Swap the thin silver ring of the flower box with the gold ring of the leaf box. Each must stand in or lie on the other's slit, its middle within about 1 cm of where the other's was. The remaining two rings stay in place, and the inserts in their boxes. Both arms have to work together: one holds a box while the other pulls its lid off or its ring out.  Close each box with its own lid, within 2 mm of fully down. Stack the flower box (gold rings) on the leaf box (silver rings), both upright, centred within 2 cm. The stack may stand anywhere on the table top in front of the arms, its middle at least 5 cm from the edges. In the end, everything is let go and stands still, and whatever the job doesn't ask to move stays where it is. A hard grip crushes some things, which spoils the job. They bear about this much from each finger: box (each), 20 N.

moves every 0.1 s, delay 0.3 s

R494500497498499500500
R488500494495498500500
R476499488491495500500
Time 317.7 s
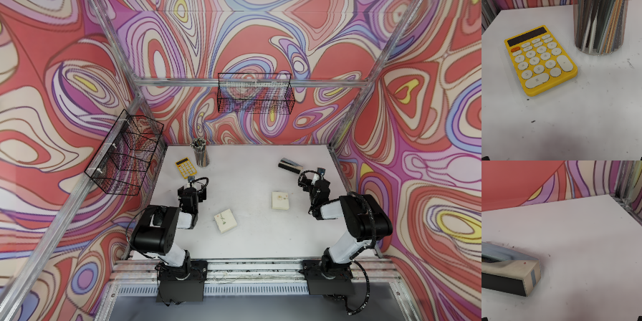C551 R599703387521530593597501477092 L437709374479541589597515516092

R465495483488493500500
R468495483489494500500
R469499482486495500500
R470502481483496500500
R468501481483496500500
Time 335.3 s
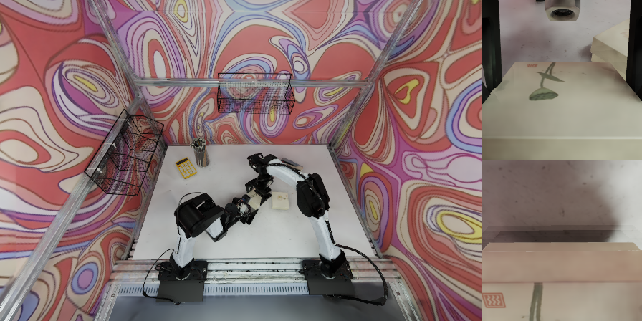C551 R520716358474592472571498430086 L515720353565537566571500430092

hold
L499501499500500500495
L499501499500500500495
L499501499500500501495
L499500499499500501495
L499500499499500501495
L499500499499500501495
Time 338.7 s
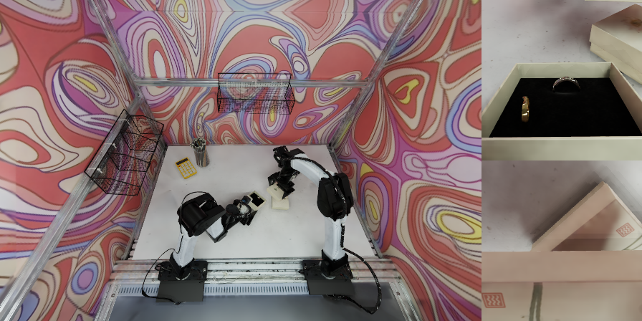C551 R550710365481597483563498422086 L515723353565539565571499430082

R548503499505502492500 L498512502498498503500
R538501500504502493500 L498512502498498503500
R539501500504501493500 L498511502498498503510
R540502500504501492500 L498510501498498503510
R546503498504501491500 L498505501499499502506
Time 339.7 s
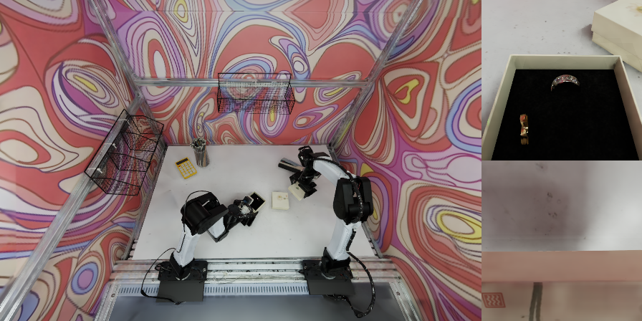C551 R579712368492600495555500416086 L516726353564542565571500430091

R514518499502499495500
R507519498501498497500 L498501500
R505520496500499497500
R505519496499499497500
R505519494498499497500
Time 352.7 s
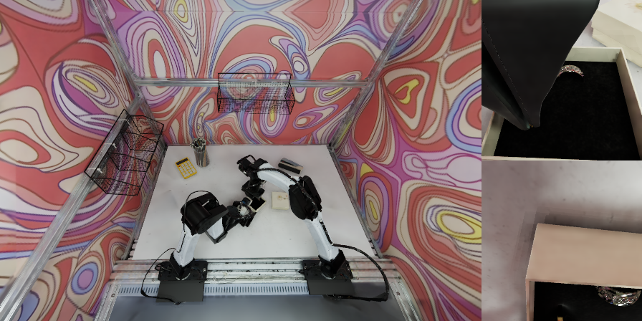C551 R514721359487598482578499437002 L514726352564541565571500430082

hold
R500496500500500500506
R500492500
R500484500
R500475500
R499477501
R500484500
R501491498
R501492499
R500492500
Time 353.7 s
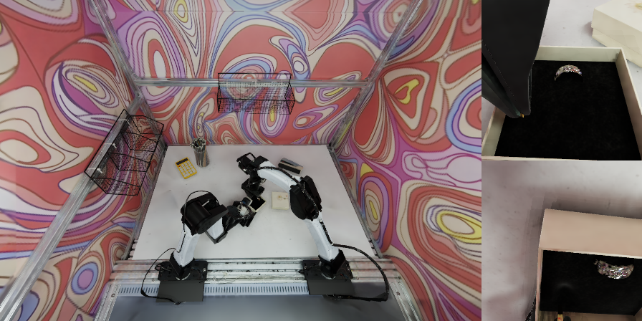C551 R514717359487598482578499437002 L514726352564541565571500430082

R500493501
R499493501
R498493502
R498494502
R499494502
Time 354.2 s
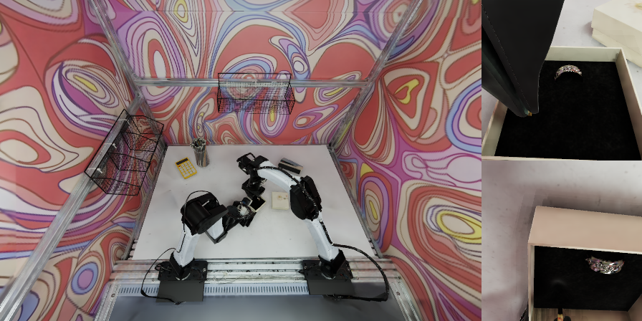C551 R515717358488597481578497437002 L514726352564541565571500430082

R500496501
R500497500
R500497500
R500497500
R500497500
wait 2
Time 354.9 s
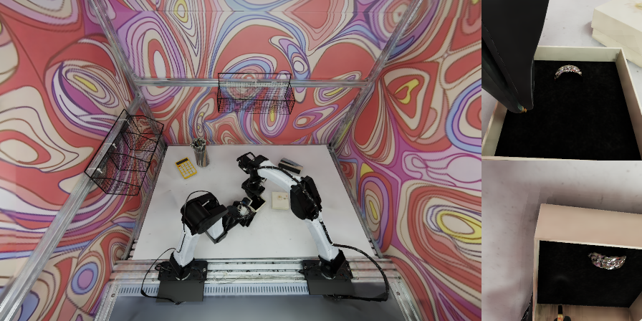C551 R514716359488597481578498437002 L514726352564541565571500430082

hold
R500502500
R500502500
R501502500
R500502500
R500502500
R500502499
R500502500
R503502497500502500500 L499500500500500500514
R507503494500503500500 L499500500500500500510
R513503486500507500500 L499500500500499500507
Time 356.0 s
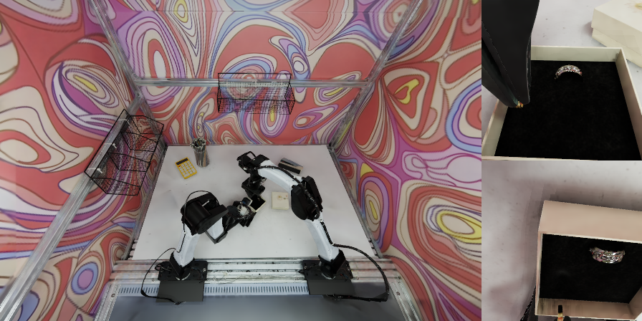C551 R514714359487598482578499437002 L514726352564541565571500430082

R516500483502510501500 L498500501
R513502488503510502500 L493497497
R506506495504508503500 L487495493
R499510504504505503500 L479486485499497501500
R498513505503504502500 L474475480499497501500
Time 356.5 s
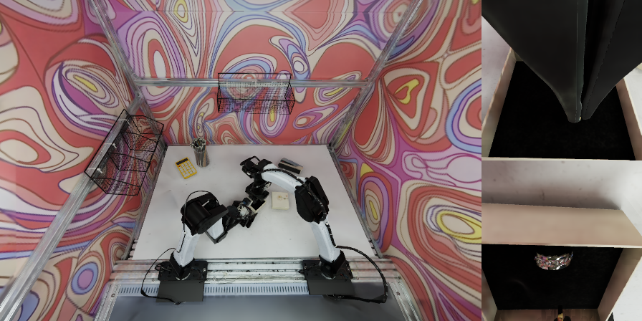C551 R520717352489597480574494433002 L515726351565541564570500428091

R497509506502502502500 L476470482500497500500
R497506505 L481462486502496498500
R498504504 L487451490504496496500
R499504503 L489447493505496496500
R500504502 L505454493505497496500
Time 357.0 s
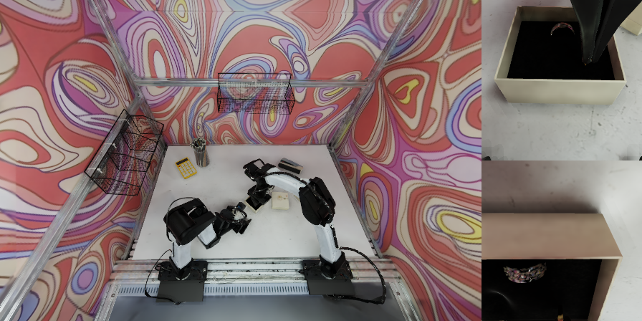C551 R521719351486598483570498429002 L506725342562551560570500428091

R500504502 L518469490504496498500
R501503501 L532481492503496499500
R501503500 L539476501506494496500
R501503499 L543472509508492492500
R501503499 L546470510509492490500
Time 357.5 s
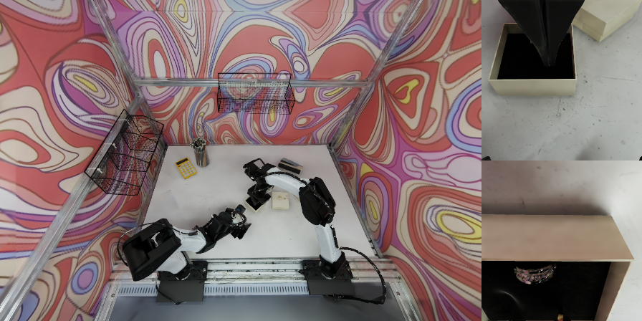C551 R521719352485598484570499429002 L507715332563554555566499425091

R500503499 L548468510509492489500
R500502499 L550465509509493488500
L536464513509492487500
L536465511509492487500
L539467509508493487500
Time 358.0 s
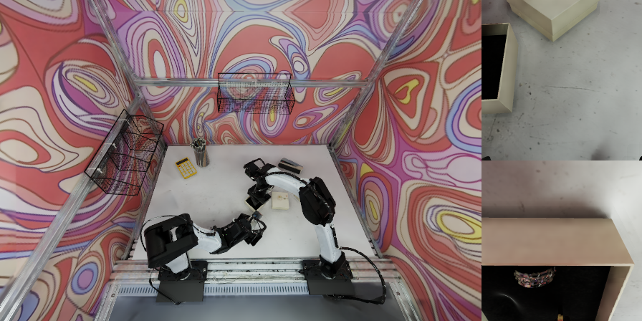C551 R521719352485598484570499428002 L523718327561559553564502423091

L546467507508494487500
L539465507508494487500
L533465509507493487500
L529467510507493488500
L530468510506494488500
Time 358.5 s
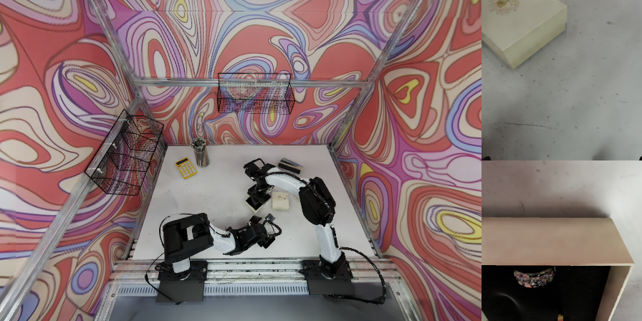C551 R521719352485598484570499428002 L536718324562558553563503423091

L528468509506494488500
L524468509506494487500
L521468510507494487500
L520468510507494487500
L521467510506495487500
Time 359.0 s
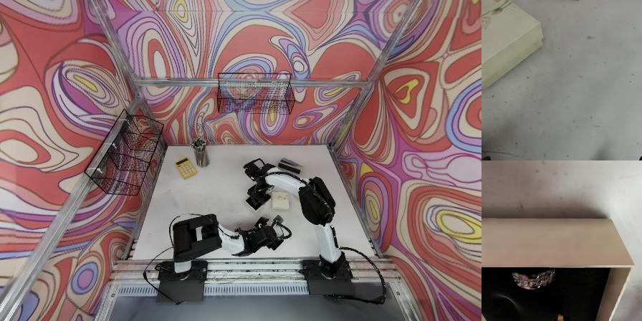C551 R521720352485598484570499428002 L544718323562558554564504423091

L522465510506495487500
L522465510506495487500
L519466510506495487500
L515467511506494487500
L513468512506494487500
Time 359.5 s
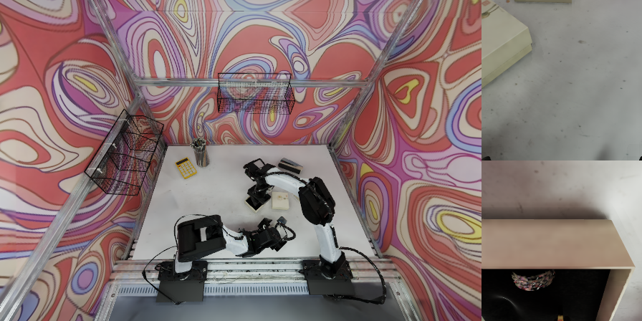C551 R521720352485598484570499428002 L547718322561558554564504423091

L513467512506494487500
L513467512506495487500
L513466512506495487500
L513467510506495487500
L512471508505496488500
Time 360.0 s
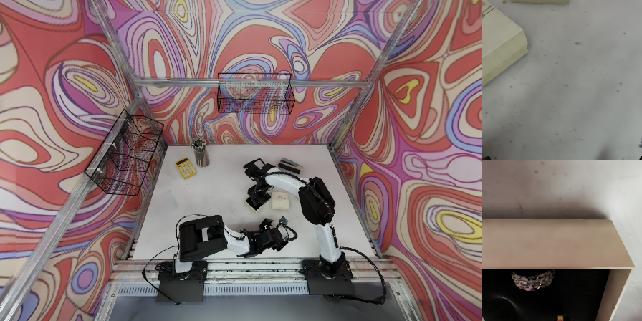C551 R521720352485598484570499428002 L548718322561558554564505423091

L509477505504498490500
L507482503502499493500
L504488501501500495500
L502492500
L501495500
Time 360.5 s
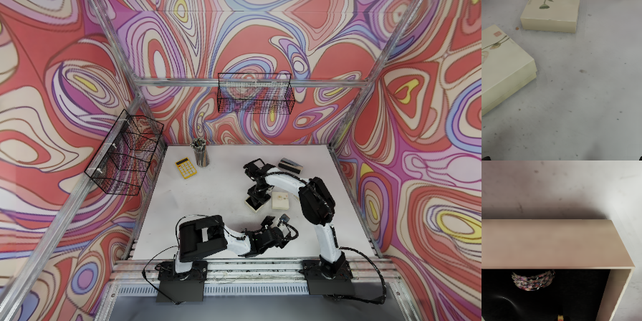C551 R521720352485598484570499428002 L551713325563550560568503426091

hold
L499502499
L499503499
L499503499
L499503499
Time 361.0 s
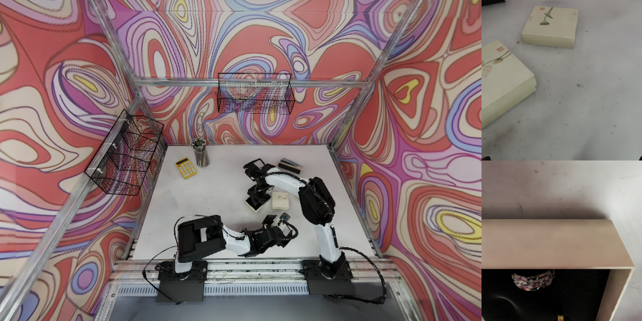C551 R521720352485598484570499428002 L552710325565546560568501427091

L499503498
L499503498
L499503498
L499503499
L499502499
L499502499
L499502499
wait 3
R500500500500500500518
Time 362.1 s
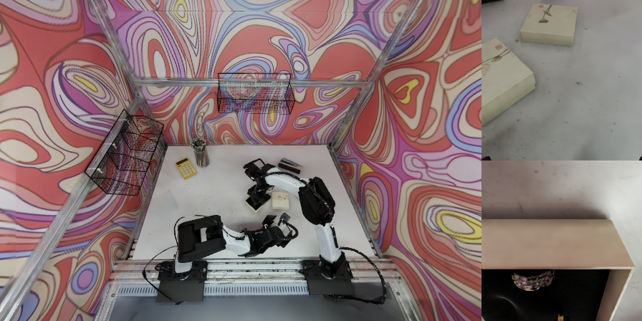C551 R521720352485598484570499428002 L552710325565547560568501426091

R500499500500500500518
R500499500500500500512
R500498500
R500493501
R500488501
R499475501
R498465502
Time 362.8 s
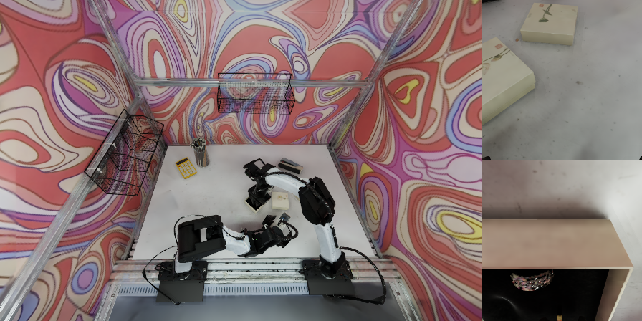C551 R521720352486598484570498428019 L552710325565547560568501426091

R501464502502494501500
R505467501503489500500
R510476500504482499507
R512482500505477500507
R514486502507473500509
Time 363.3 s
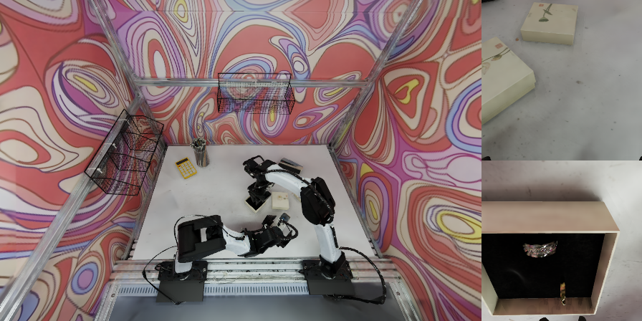C551 R521714352486598483571497429019 L552710325565547560568501426091

R515487505508471500505
R516488506508470500507
R517488505508469499505
R517488505508469499507
R517488504509469499505
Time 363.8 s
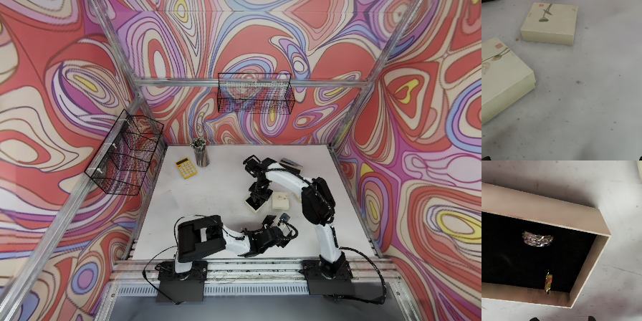C551 R524712351492598481586498450032 L552710325565547560568501426091

R517487504509469500507
R517486505509469500505
R515486508509469501507
R514487509510469501505
R514488509510469501507
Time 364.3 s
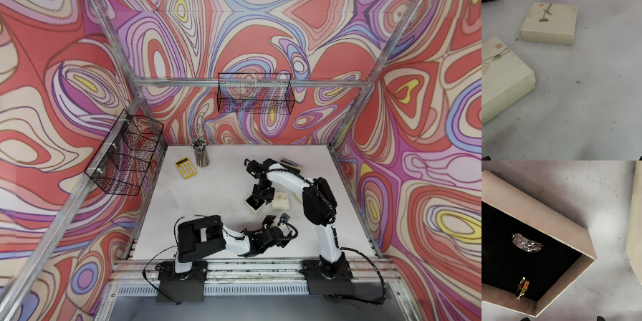C551 R529712351500598483598497482042 L552710325565547560568501426091

R513488509510469501505
R512488511510469501507
R512488511510469501505
R512489511510469501507
R512489511510469501505
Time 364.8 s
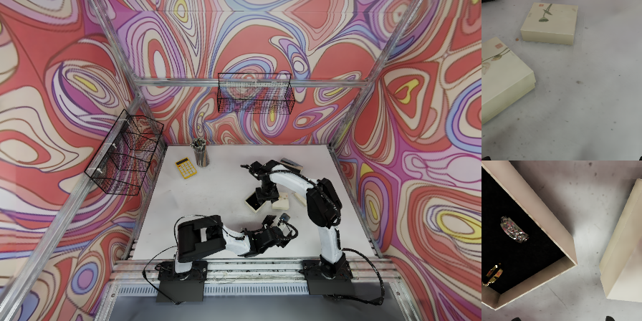C551 R534712350505599487599497516053 L552710325565547560568501426091

R511488511510469501507
R511488512510469502505
R510488512510469502507
R510489512510469502505
R510489512511469501507
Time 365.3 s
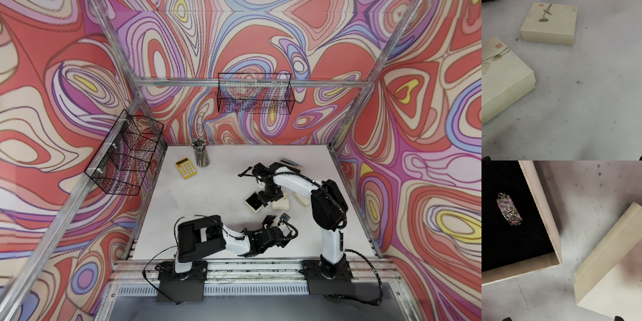C551 R539713351509599494587495548064 L552710325565547560568501426091

R509489512510469501505
R509488512510469501507
R509488513510469502505
R509489512510469501507
R509489512510469501505
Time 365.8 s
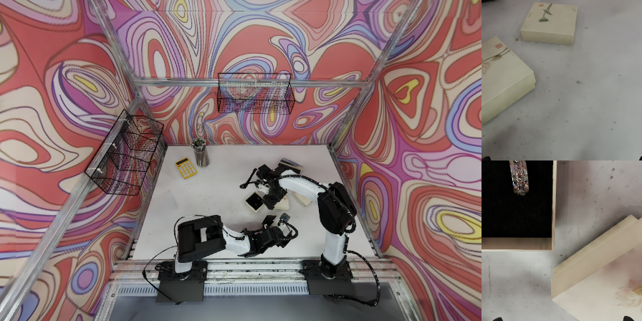C551 R544713351510600501566493575075 L552710325565547560568501426091

R507489512510470501507
R507490511510471502505
R504489511509476502500
R504489511509477502505
R504489512509477502505
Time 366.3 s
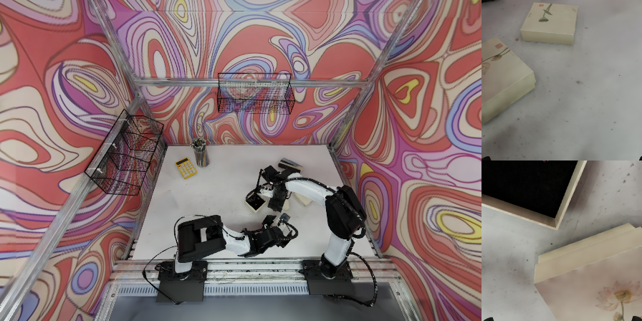C551 R549713352508599508538489592086 L552710325565547560568501426091

R504490510509479501500
R502489509508485502500
R498489509507490502500
R498489509506494502500
R498489508506496502500
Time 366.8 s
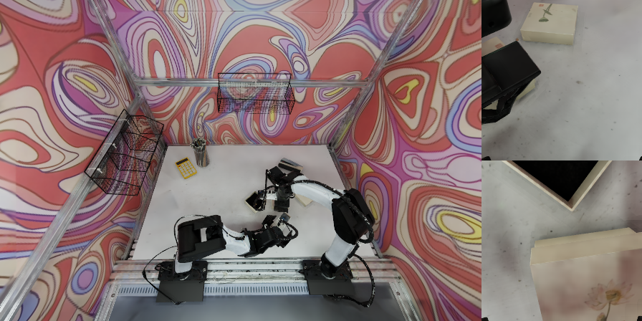C551 R552713352505599513514486598091 L552710325565547560568501426091

R498489507506497502500
R498489507506498502500
R499491506505499502500
R499495504503499501500
hold
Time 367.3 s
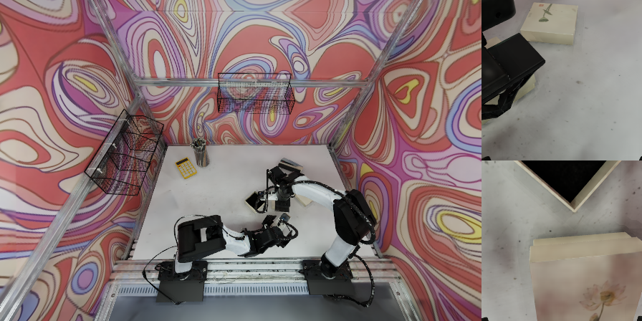C551 R552712353504599516508484598091 L552710325565547560568501426091

hold
hold
hold
R502501502
R504501504
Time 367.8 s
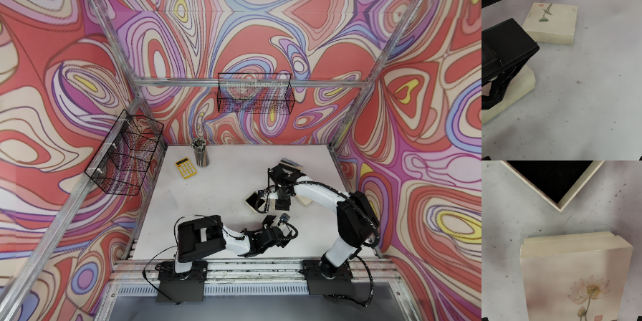C551 R552710355503598519507481598091 L552710325565547560568501426091

R509502510
R511502515
R508509512
R502516508
R497522504
R497527501
R497523500
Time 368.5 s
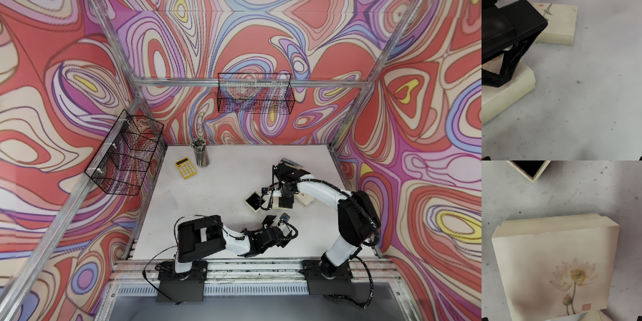C551 R556710358503598520509479597091 L552710325565547560568501426091

R496517502
R497511504
R497509506
R498509506
R498508506
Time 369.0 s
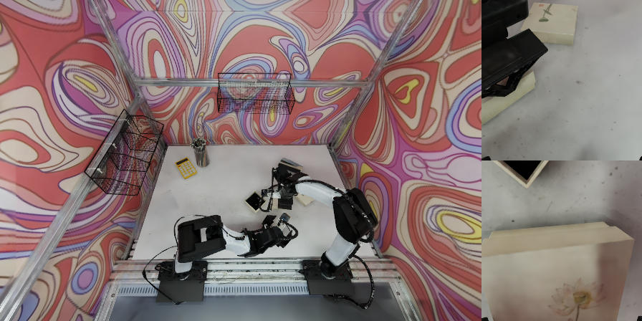C551 R556716359503598521508479597091 L552710325565547560568501426091

R497506507496500501500
R496505507495500501500
R495508506491500502500
R496511501487500502500
R496511498487500502500
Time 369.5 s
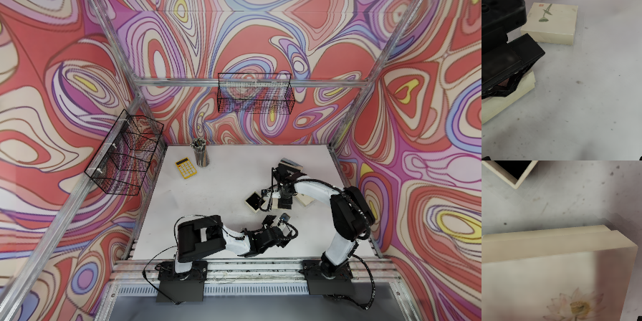C551 R557718360504598520508480598091 L552710325565547560568501426091

R496511495485499502500
R496511494484499502500
R496510494486499502500
R497509493489499502500
R497506492492499502500
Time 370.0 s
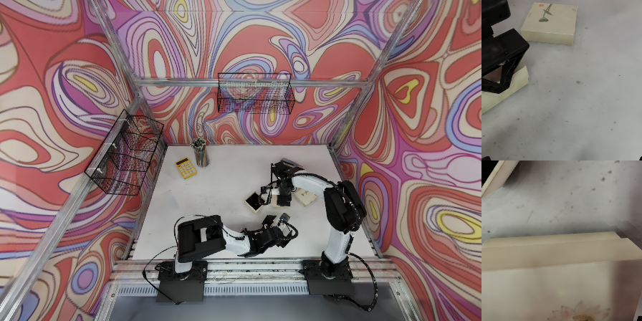C551 R556720363503599510509490599091 L552710325565547560568501426091

R496504494494499502500
R496504496495500501500
R496504496495500501500
R497504496496500501500
R498503496497500501500
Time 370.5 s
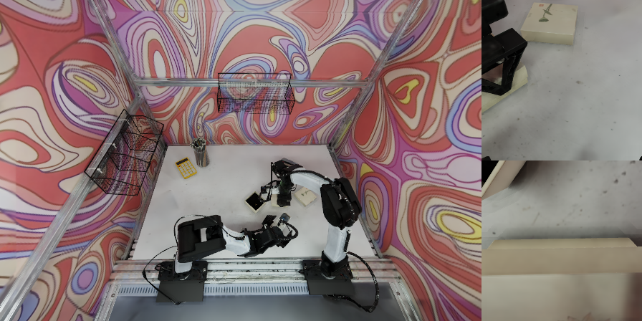C551 R556721362502600503508497600091 L552710325565547560568501426091

R499501497
hold
hold
hold
hold
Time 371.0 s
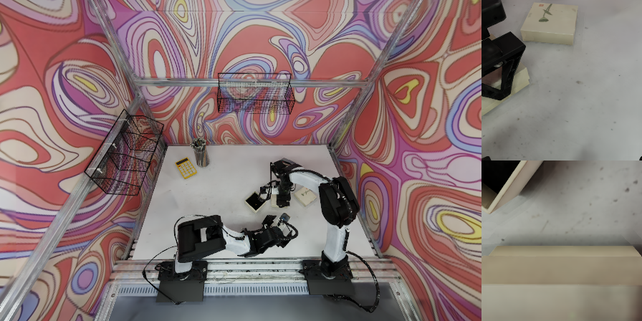C551 R555722361501600499508501600091 L552710325565547560568501426091

R500500501500500500495
R500500501500500500495
R500500501500500500495
hold
hold
hold
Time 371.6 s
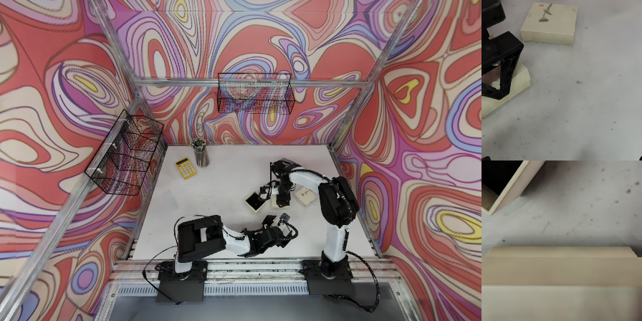C551 R555722361501600499508501600087 L552710325565547560568501426091

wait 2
R500491500
R500483500
R500469500500501500500
R501458499500502500500
R502458498
R505466494500509499500
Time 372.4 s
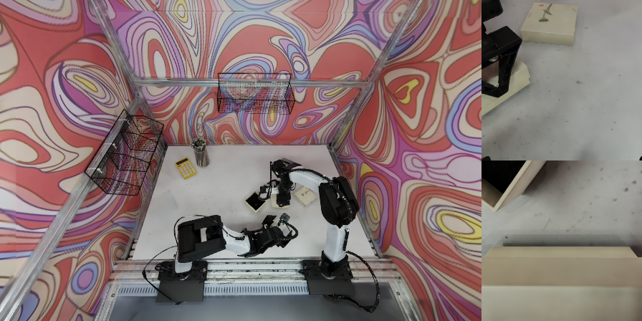C551 R555721362501600498508502600087 L552710325565547560568501426091

R507475490498516499500
R508482489497523498500
R508485490497528499500
R508487491497530499500
R508488491497531499500
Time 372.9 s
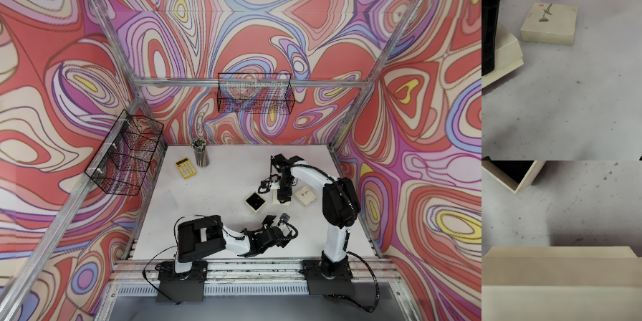C551 R556712361502600495515505599087 L552710325565547560568501426091

R507488491497531498500
R506488492497532498500
R505489492497532498500
R506490491497532498500
R506491491497532498500
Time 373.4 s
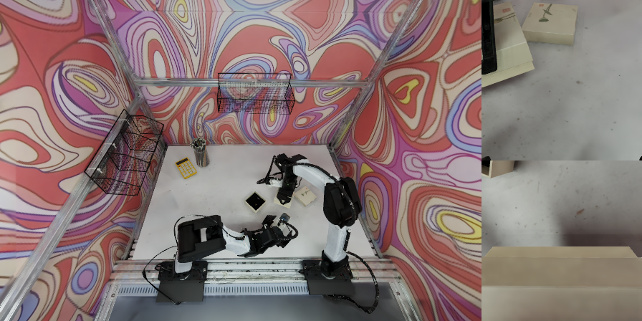C551 R559710358503599487547510588087 L552710325565547560568501426091

R507491491497532498500
R507491490496532498500
R507491489496532498500
R507491488496531498500
R506492487496531498500
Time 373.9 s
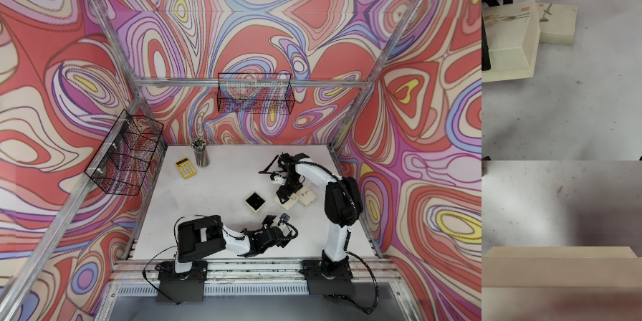C551 R562709356500598481575512565087 L552710325565547560568501426091

R507492486495531498500
R507491486495531497500
R507490487496531497500
R507490486496531497500
R507490486496531497500
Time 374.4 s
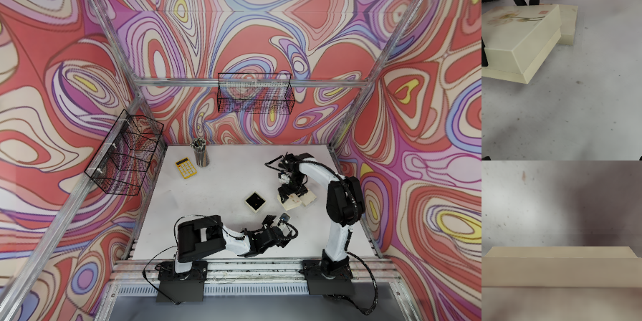C551 R564709353495597475593513534087 L552710325565547560568501426091

R507490487496532497500
R507491487495532497500
R507491487495531497500
R507492487495531497500
R506492487495531497500
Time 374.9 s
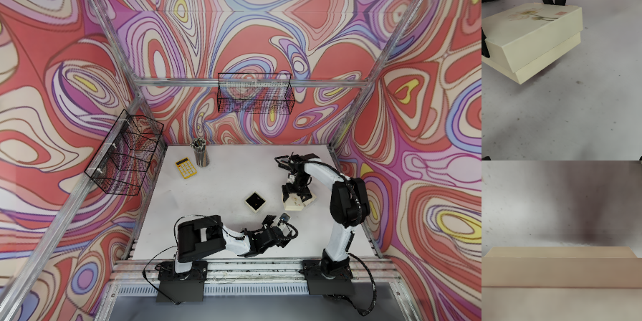C551 R567708351489595472599511498087 L552710325565547560568501426091

R506492487495531497500
R506492488496531497500
R506492489496531497500
R506492490496531497500
R505495492497529497500 L504503504501500499500
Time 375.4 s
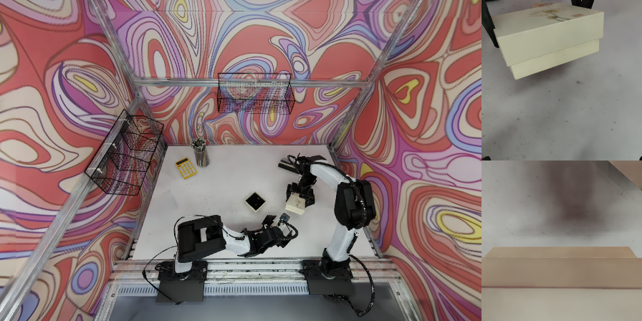C551 R570708347481593470592506462087 L552710325565547560568501426091

R505498492497527497500 L508506508502500498500
R503506494499520498500 L513510512503500498500
R501512497501513498500 L515515513503501499500
R500514499502508499500 L515514514503500499500
R500513501503505499500 L514510514503501498500
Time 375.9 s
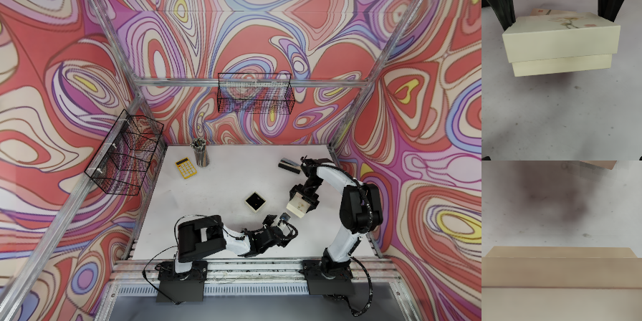C551 R572707344474592470575500433087 L553710325566545560568500426091

R500511502503504499500 L513507511502501498500
R500510501502503499500 L512507510502501498500
R501510500501503499500 L511508509
R501511499 L510509508502502499500
R501513498 L509511508
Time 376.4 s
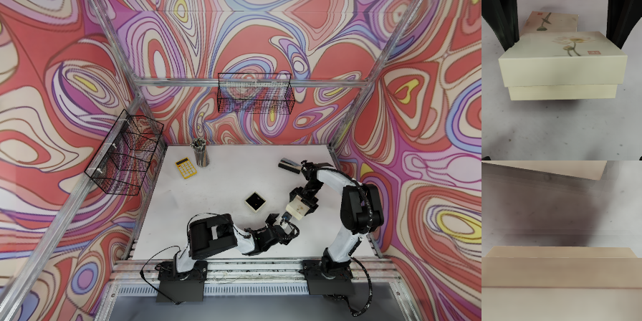C551 R572712343472592472569499428087 L557713329566542562568500427091

R501512497 L508510507
R501509497 L507509506
R501506497 L506507504
R501504497 L504507503
R502504496 L503509503
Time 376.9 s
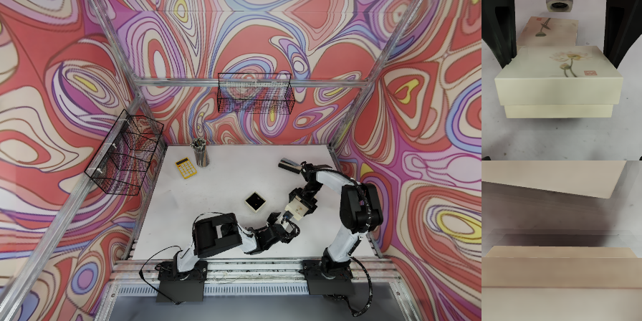C551 R572715344472592474569500428087 L559714331567539562568500427091

R502504496 L503509503
R501503497 L502508503
L501505502
hold
hold
